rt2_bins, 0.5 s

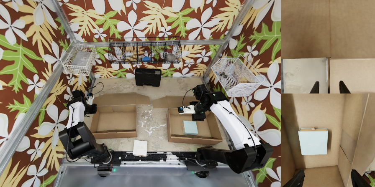R 233 -260 194, 15 1 -99, 99 -3 15, 70. L 293 431 128, 33 1 -94, 6 -100 1, 31. Camera -103 47 878, 59 4 -80, 2 -100 -4

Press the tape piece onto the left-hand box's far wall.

0 167 155 136 126 90 131 66 129 129 101 128 128 128 169
